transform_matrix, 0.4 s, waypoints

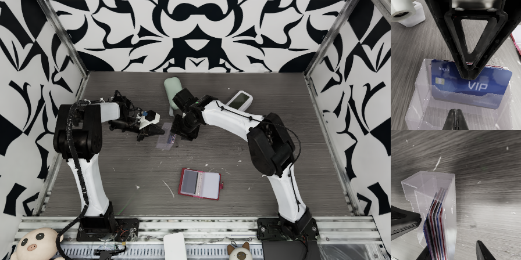R 345 80 65, 7 43 -90, -19 -88 -43, 41. L 365 149 52, -3 -90 -43, -100 3 -1, 0. Camera -93 18 839, 51 -1 -86, 0 -100 1
right matrix: 0.978 -0.193 0.073 0.345 -0.206 -0.881 0.426 0.080 -0.018 -0.432 -0.902 0.065; gripper: 0.041
left matrix: -0.020 -0.999 -0.025 0.365 -0.430 0.032 -0.902 0.149 0.903 -0.007 -0.430 0.052; gripper: 0.000

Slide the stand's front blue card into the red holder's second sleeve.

right matrix: 0.976 -0.199 0.082 0.346 -0.215 -0.882 0.420 0.076 -0.011 -0.428 -0.904 0.069; gripper: 0.040
left matrix: 0.000 -0.999 -0.036 0.362 -0.500 0.031 -0.866 0.156 0.866 0.018 -0.499 0.026
